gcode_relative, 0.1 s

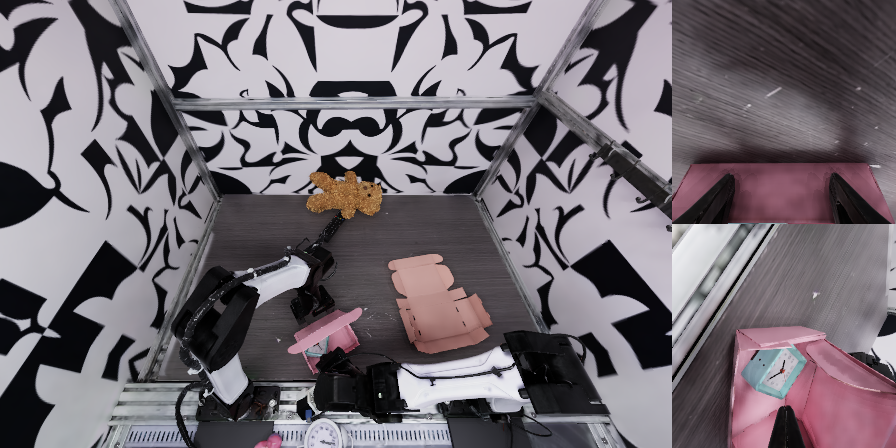R 86 90 84, 51 48 -72, 54 48 70, 0. L 207 117 31, -23 -13 -96, 49 -87 0, 69. Camera -48 65 802, 62 -1 -78, -1 -100 0

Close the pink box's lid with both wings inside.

T1 G91 G1 X0.7 Y2.7 Z-1.9 A0.1 B0.1 C-0.2 S0.0
T2 G91 G1 X0.0 Y0.0 Z0.0 A0.0 B0.0 C0.0 S70.2
